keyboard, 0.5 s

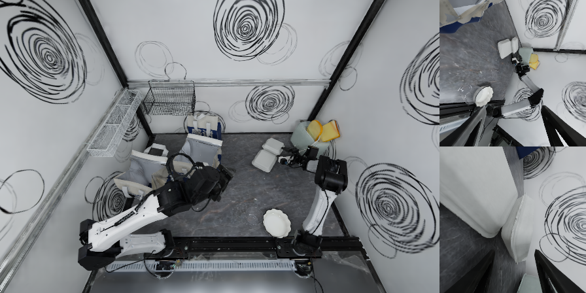R 415 848 655, -58 37 73, 0 -89 45, 62. L 34 564 307, 63 52 58, 38 -85 35, 83. Camera 900, 0 77 64, 100 0 0

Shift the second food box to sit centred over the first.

R> a10 f3 w15 x1
